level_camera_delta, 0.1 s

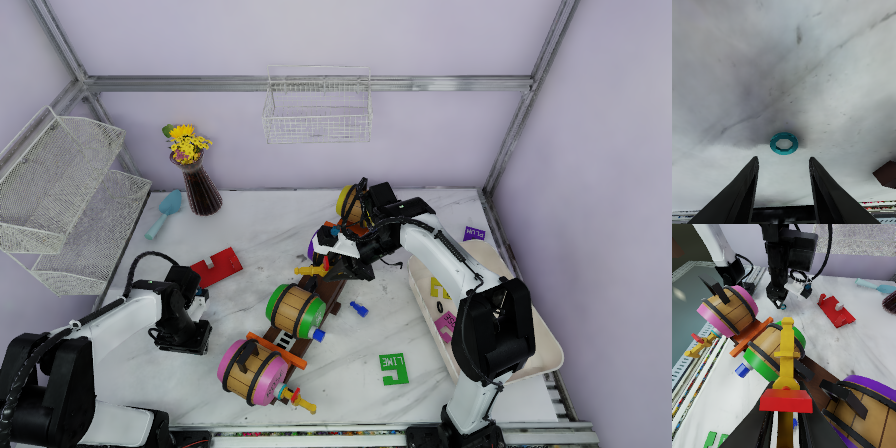R -18 668 420, -79 59 -15, -18 1 98, 19. L -337 855 326, 0 100 -3, 99 0 -11, 51. Camera 884, 0 77 64, 100 0 0

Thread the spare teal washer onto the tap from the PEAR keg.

R500500500500500500481 L501510508503499500501
